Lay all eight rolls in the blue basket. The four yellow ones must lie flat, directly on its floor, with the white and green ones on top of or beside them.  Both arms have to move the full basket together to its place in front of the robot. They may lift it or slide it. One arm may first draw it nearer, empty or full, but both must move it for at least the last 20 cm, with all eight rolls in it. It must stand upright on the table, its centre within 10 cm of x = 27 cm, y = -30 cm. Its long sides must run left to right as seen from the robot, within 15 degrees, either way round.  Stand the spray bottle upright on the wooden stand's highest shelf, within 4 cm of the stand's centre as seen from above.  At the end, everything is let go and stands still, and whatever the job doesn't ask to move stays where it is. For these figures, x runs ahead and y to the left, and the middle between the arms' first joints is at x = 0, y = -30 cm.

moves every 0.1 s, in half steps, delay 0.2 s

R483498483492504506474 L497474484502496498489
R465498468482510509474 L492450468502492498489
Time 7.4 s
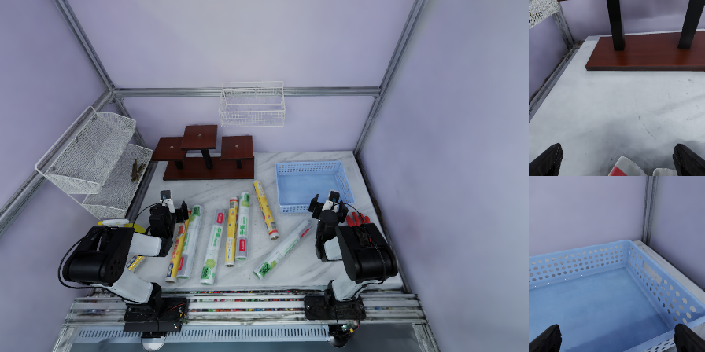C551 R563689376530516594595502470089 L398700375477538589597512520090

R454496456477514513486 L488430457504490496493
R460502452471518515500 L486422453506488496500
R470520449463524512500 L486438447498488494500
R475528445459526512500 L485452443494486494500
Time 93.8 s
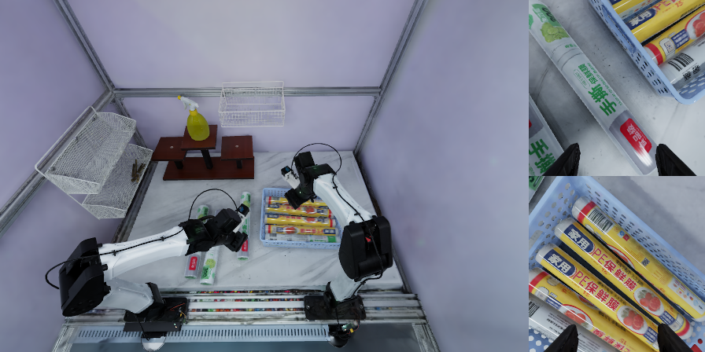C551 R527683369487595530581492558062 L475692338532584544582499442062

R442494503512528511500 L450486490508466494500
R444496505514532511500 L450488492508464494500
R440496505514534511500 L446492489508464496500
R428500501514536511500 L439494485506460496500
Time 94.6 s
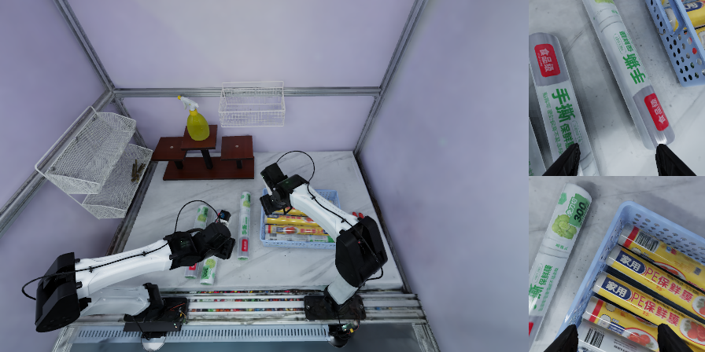C551 R505684363487592537591497540062 L463693331523583551594494467062

R435510511510530510500 L442498489508466498500
R437508515514532511500 L444498491508464498500
R433510519515534513500 L441504487508464498500
R427516517516532511500 L435508483508462498500
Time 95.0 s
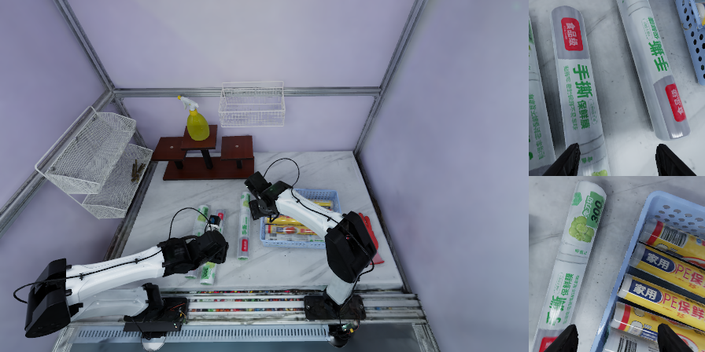C551 R495688360489592538595499530062 L456696327517583553598492481062

R433514515512526511500 L443504487508466498500
R447512520512526511500 L458496498510474500500
R459508524514526509500 L472492507510482502500
R461510522514522509500 L478490509510488502500
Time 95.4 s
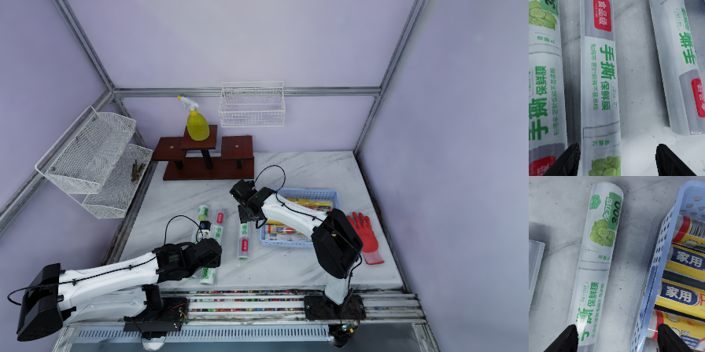C551 R485692358491591541598501520062 L450698324512583554599490494062

R463510518512518507500 L480490507510492504500
R467508518512516507500 L480490507510492504500
R471504521512514507500 L480488507510494504500
R473502521510512504500 L484490507508494504500
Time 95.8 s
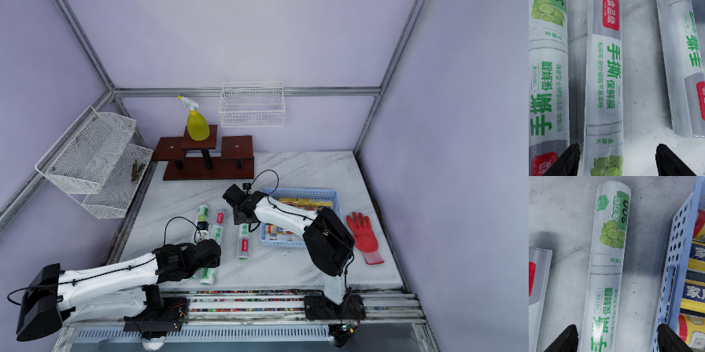C551 R480695358492590543599503513062 L449698324510583555599489497062

R475502521510512504500 L488492505506496504500
R475504521510512504500 L494496504
R479506519510510502500
R483502519510508502500
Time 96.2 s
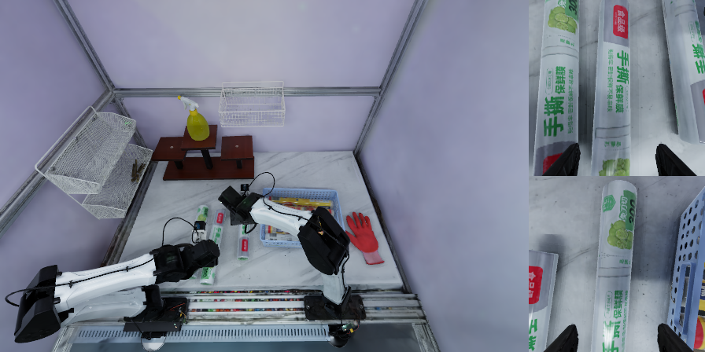C551 R477696358492589544599504510062 L447697324507581558600491500062

R487498521510508502500
R489494522510506502500
R489494522510506502500
R489496522508506502500
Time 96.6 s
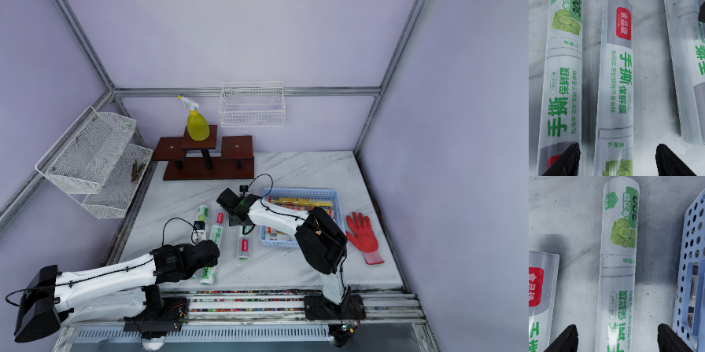C551 R476697358492589545600505508062 L447697325506581559600492500062

R489494520508506502500
R491496518508504500500
R498498510
R500500506
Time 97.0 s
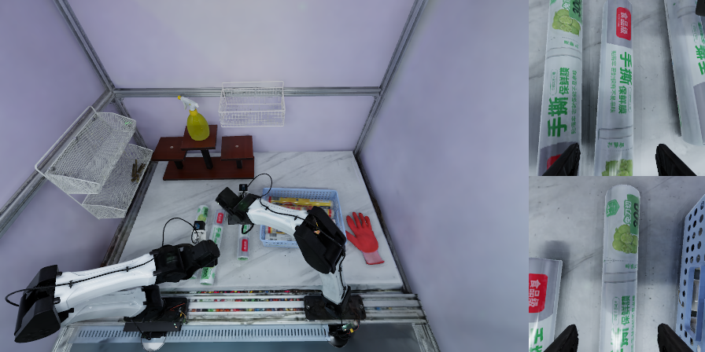C551 R475697359492588547600505507062 L447697325506581559600492500062

hold
hold
hold
hold
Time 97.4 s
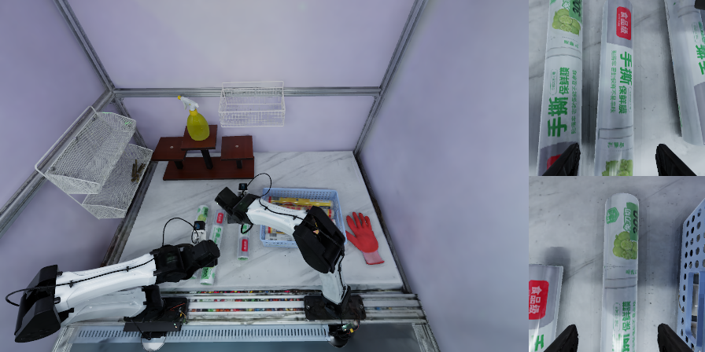C551 R475696360493587549600505506062 L447697325506581559600492500062

hold
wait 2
R498530498490500500500 L502532492490502498500
R496560500482502499500 L503560484480502499500
R496568498478502501500 L501570484478500499500
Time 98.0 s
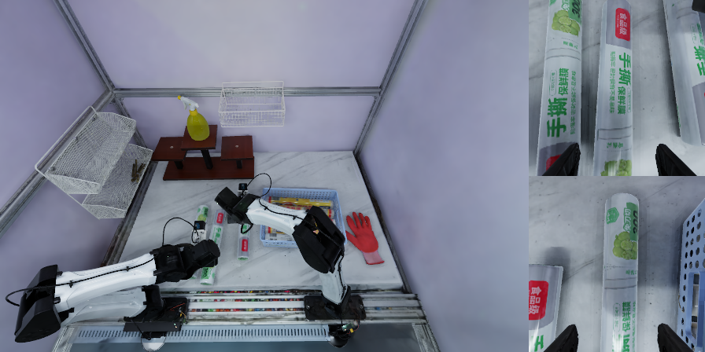C551 R475697361493587549600505506062 L447697325507581559600492500062

R496576494476502501500 L497582482474500501500
R498572498478502505500 L499582486476500497500
R496570498480502505500 L501584488478502497500
R496572498482500505500 L500584492480502495500
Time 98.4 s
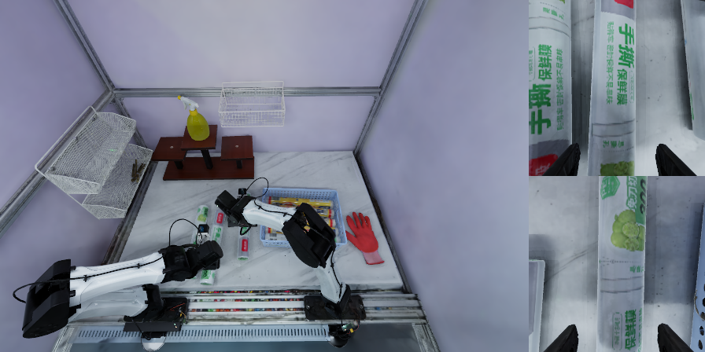C551 R474707360496591541600503505062 L448706322506587550600493501062

R498550496486500505500 L502556494488504495500
R500528496492500506500 L504530498494504494500
R502512494494500504460 L504512498498504494460
R506508492494500502460 L498510498500502498460
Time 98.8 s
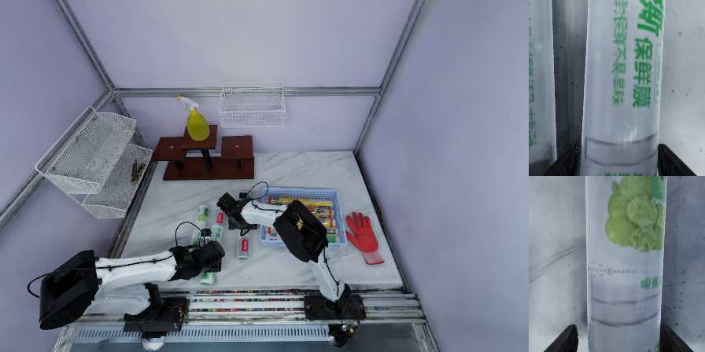C551 R473717361495594535600504504062 L447717321506591541600493502062

R508510490494500502460 L494510496498502500460
R508510490494500500460 L492510496500502502460
R508510490494500500460 L492510496500502502460
R510472490 L492482496
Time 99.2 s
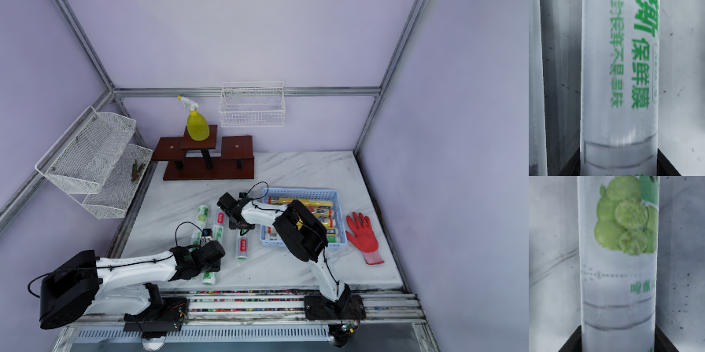C551 R473717361494593535600505504046 L448717322508591541600491502047

R510436490 L492454496
R508394492 L492420496
R506354494 L498390502
R502324500504500504490 L502376508506498498490
R500350504510500506490 L494412506
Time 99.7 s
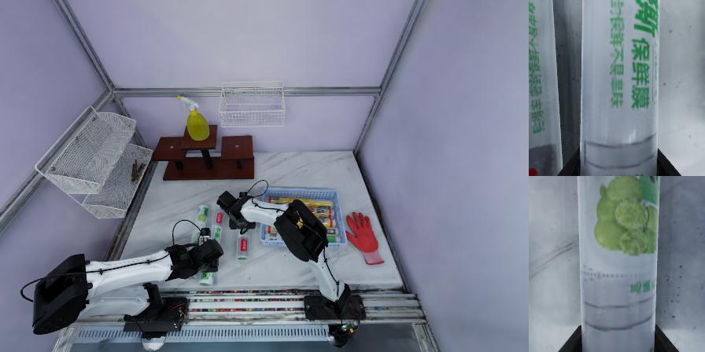C551 R474714359496595530600502504046 L447712320508592539600491501047

R506352500510500506490 L486418499504498504490
R512400495506502500490 L482450497502498506490
R512428497 L490458502504498504490
R508446498506502502490 L496470506508498500490
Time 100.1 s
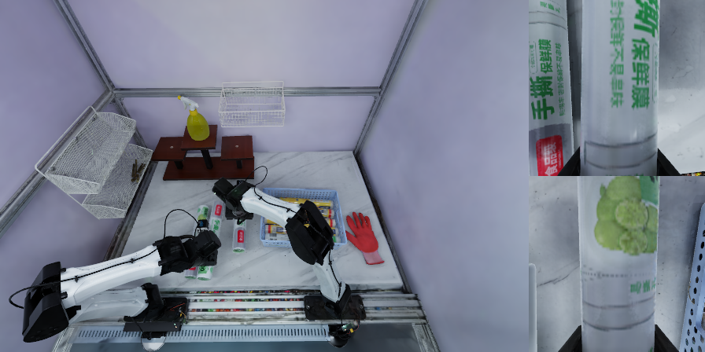C551 R472696360494595532600505504046 L448698321508591540600490501047

R508452502508502502490 L498476508508498498490
R504452506510500504490 L502474510508498496490
R500450508510500506490 L503474512510498496490
R498452510512500507490 L505476512510498496490
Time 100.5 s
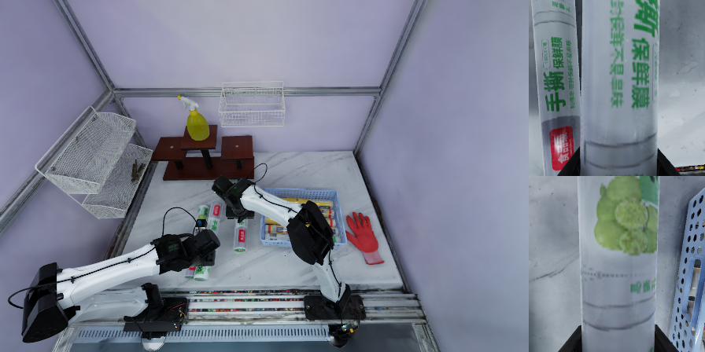C551 R474694359496596529600502504046 L447697320506592538600493501047

R498458510510500506490 L503482512508498498490
R500474508508500504490 L500490508
R500494504 L498496506
R500508500
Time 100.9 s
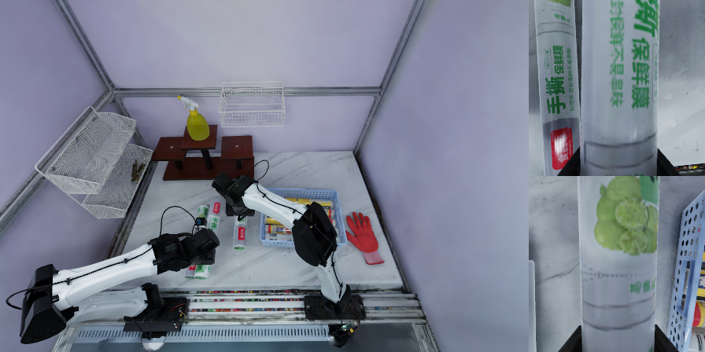C551 R474688360493594533600506504046 L448694321508591541600491500047

R500510500
R500510500
R500510500
R500510500
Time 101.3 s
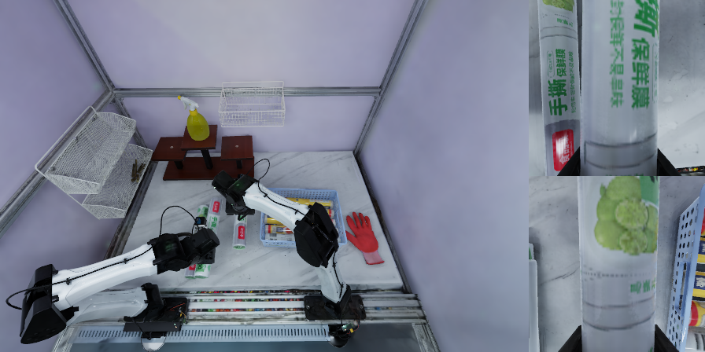C551 R474686360493594534600506504046 L447694321507590542600492501047

R500510500
R500510500
R500510500
R500510500
R500508498
R500506498
R500506498
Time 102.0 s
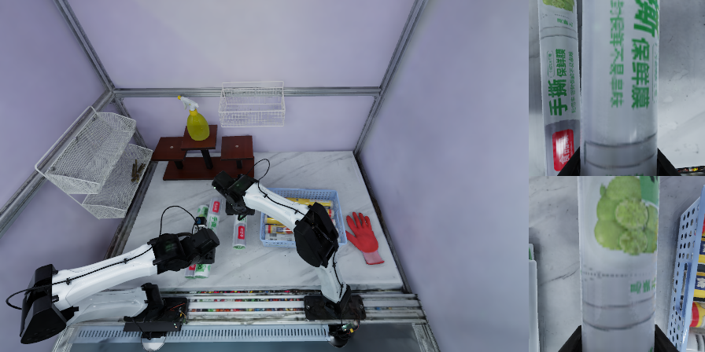C551 R474687360493594535600506504046 L447694321507590542600492501047

R500506500
R500504500
R500504500
R520504507500484498490
R539502512500468496490
R557496517502456496490
R559470521506448502490
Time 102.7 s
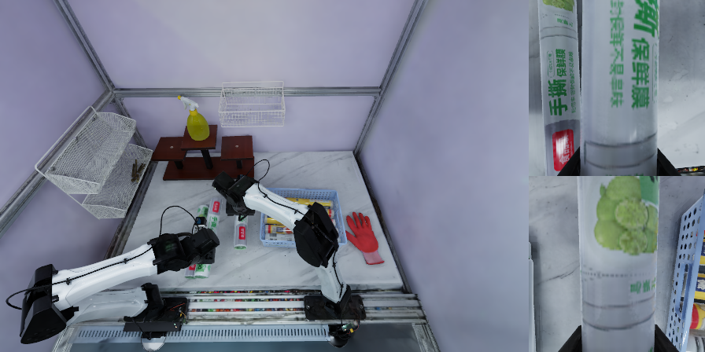C551 R475689360494594533600504507046 L447694321507590542600492501047

R549450522510442510490
R539448520509438512490
R537458518508436510490
R539466516506436508490
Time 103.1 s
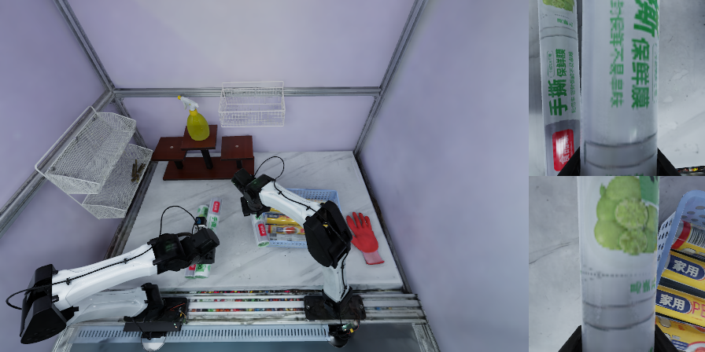C551 R487691364491595530596500527046 L447694321507590542600492501047

R539470512506434506490
R542468510508434508490
R540466508508434508490
R540464508508434508490
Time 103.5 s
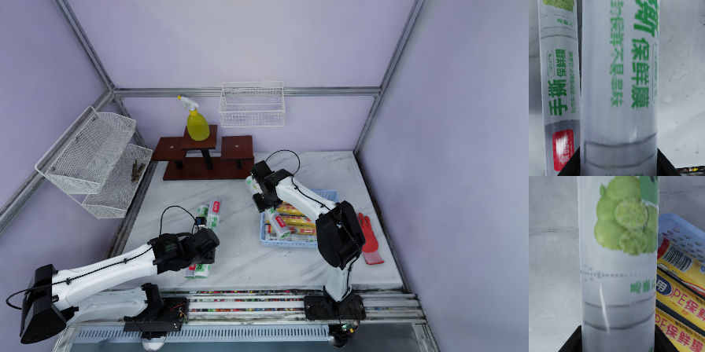C551 R498690368485595527586500551046 L447694321507590542600492501047

R538466508506432508490
R540470502504432508490
R540470502504432508490
R536470506504432510490
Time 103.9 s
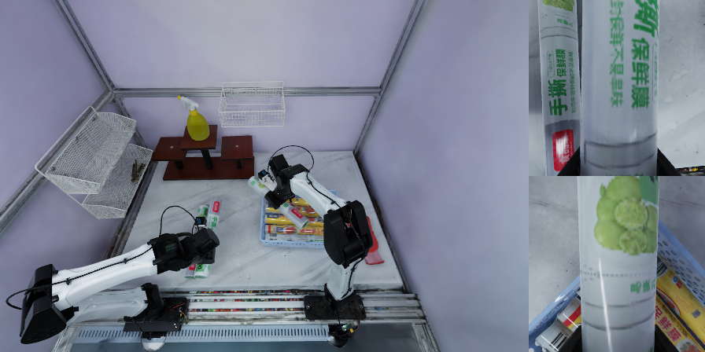C551 R508690371479595522569498572046 L447694321507590542600492501047

R538474508504432510490
R542484508500432510490
R548500504496434508490
R552506504494434506490
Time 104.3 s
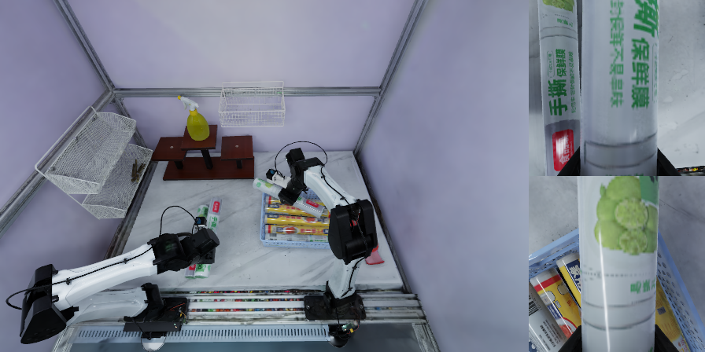C551 R518687374474595518546496588046 L447694321507590542600492501047

R552508502492434506490
R552506500492434508490
R526506491492450510490
R503508480491466512490
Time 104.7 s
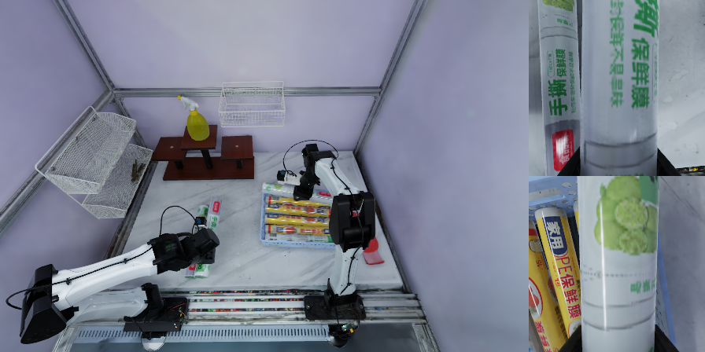C551 R531690379473596510520495598046 L447694321507590542600492501047

R483526471491478516490
R473546475491486518490
R475562475489492518490 L518496505500512500490
R477560485493496516490 L535494512502522500490
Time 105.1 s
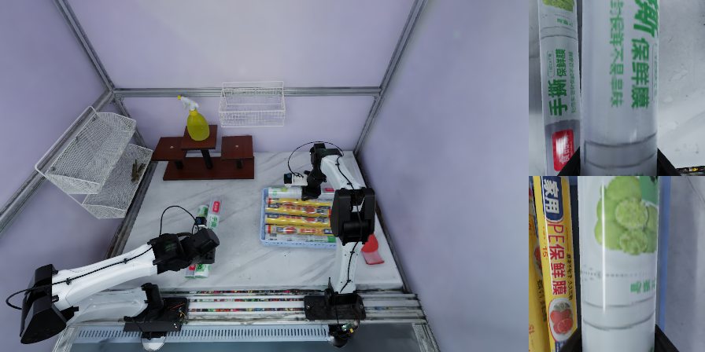C551 R537694380473596506505496600046 L447694321507590542600492501047

R476554493495498516490 L551492518502532500490
R476554495495498516490 L561492521502540500490
R476542493495498516514 L565492521502542500490
R479538487491498514509 L567490523502544500490
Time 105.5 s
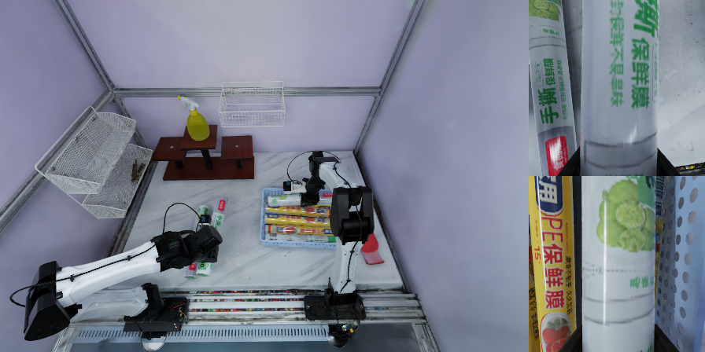C551 R536702378472596504503497600047 L451693323510590542599493492047

R485498479487498511508 L561492521502542498490
R485454481489498514500 L557492519502538498490
R483428483489498514500 L551492514502534498490
R495410484491502514500 L551492514502534498490
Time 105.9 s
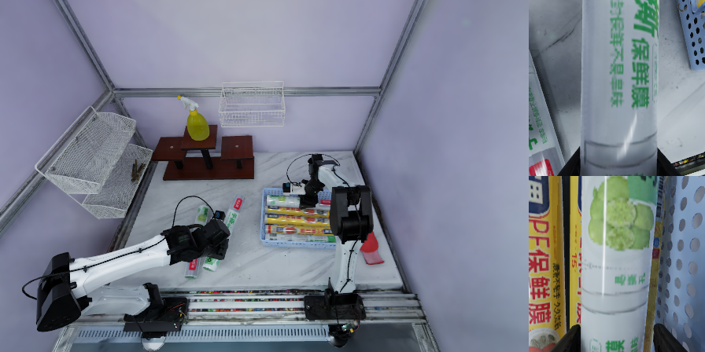C551 R535705379470595505503495600056 L460692326516591539596494474047

R511404482491506512500 L549492514502532496490
R525404473489510512500 L549492514502532496490
R545418470492516506500 L549492516502532496490
R559432471494520502500 L551492516502532496490
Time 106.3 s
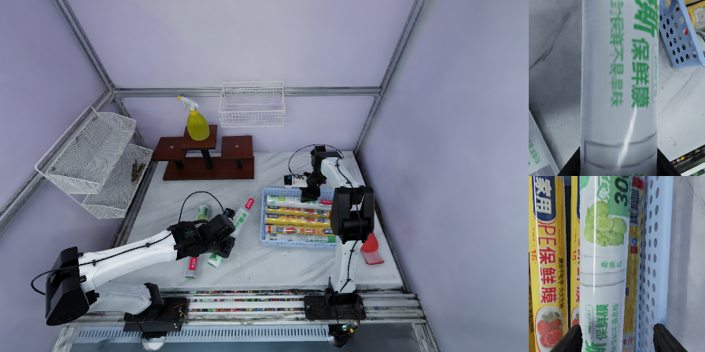C551 R537695382469595507505494600056 L465691328521591537592495460047

R569446473494522500500 L551492514502530494490
R553458476494518500500 L544494510502524494490
R555462481494518498500 L544492510500526494490
R557460483496520496500 L545492512500526494490
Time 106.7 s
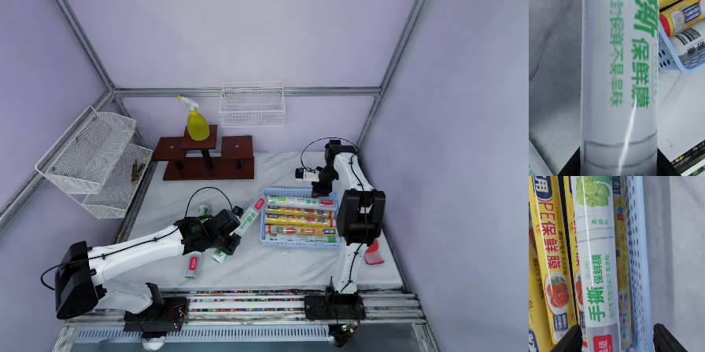C551 R549687382472595511515493599056 L471690330524591534586496449047

R569454485498524494500 L549492514500528494490
R555460485498520496500 L542494510500524494490
R557460483498522496500 L542494508500526494490
R559460485498522496500 L544492510500526494490
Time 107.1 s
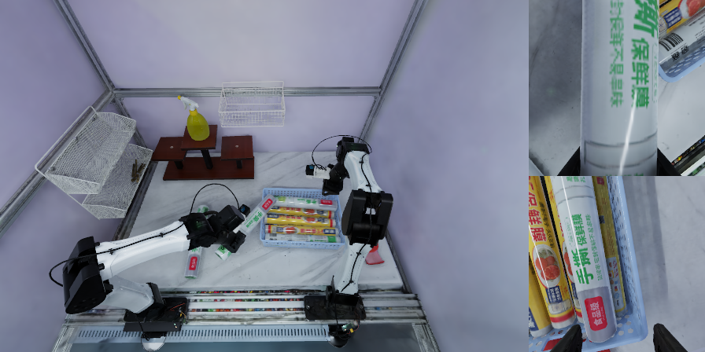C551 R560684383478596515524490597056 L475689332527591532581497441047

R569456487500524496500 L549490512502528494490
R555462487498520498500 L544494510500524494490
R555468485496522498500 L544494508500526494490
R557472485494522498500 L546494508500528494490
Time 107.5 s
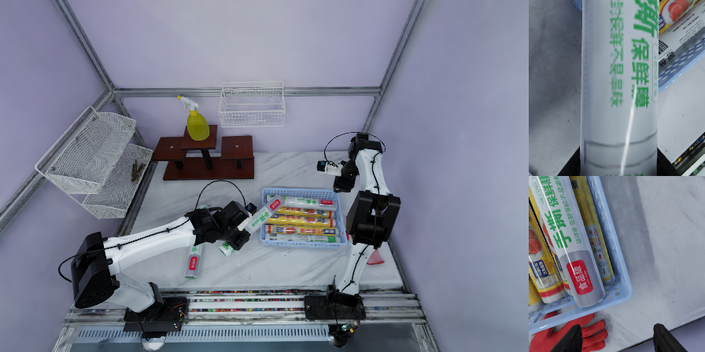C551 R572680385486597520533485593056 L479688334530591529574497433047

R567476489496526496500 L550492510500530494490
R545490488494520500500 L557490513500536494490
R519506485490512506500 L563490513498540496490
R493514486488506509500 L565492513498544496490
